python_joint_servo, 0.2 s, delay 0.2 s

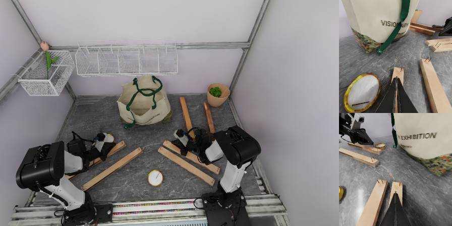R joints 17 100 19 53 -40 -18, 298 -103 60, 46 81 -36, 86 -50 -2, 0. L joints 12 97 20 39 55 31, 317 232 58, 60 -71 -36, -75 -66 4, 0. Camera -135 -24 855, 63 -7 -77, -10 -99 2
right.servo_j([0.299, 1.751, 0.334, 0.932, -0.695, -0.308])
right.gripper.move(0.000)
left.servo_j([0.213, 1.695, 0.340, 0.678, 0.968, 0.545])
left.gripper.move(0.000)

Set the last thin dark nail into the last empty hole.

right.servo_j([0.313, 1.792, 0.323, 1.022, -0.688, -0.291])
left.servo_j([0.205, 1.730, 0.330, 0.763, 0.986, 0.535])
